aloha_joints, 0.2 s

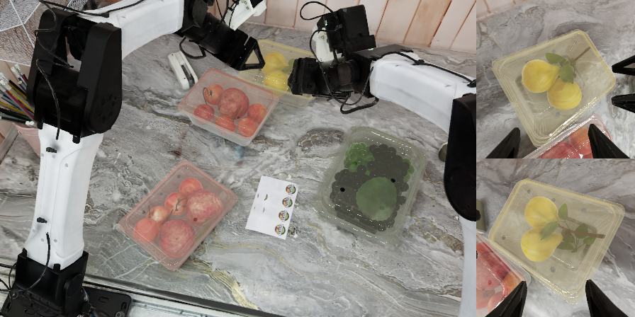R joints 28 125 96 -20 -6 17, 495 -22 91, 51 39 -76, 30 -91 -27, 63. L joints -12 130 109 -37 30 15, 525 103 109, 34 -58 -74, -64 -72 27, 68. Camera -111 6 720, 53 10 -84, 19 -98 1
[-0.213, 2.274, 1.897, -0.637, 0.525, 0.256, 0.73, 0.495, 2.185, 1.674, -0.356, -0.108, 0.300, 0.68]

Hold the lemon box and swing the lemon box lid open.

[-0.216, 2.304, 1.881, -0.637, 0.511, 0.249, 0.72, 0.491, 2.187, 1.656, -0.343, -0.109, 0.299, 0.68]
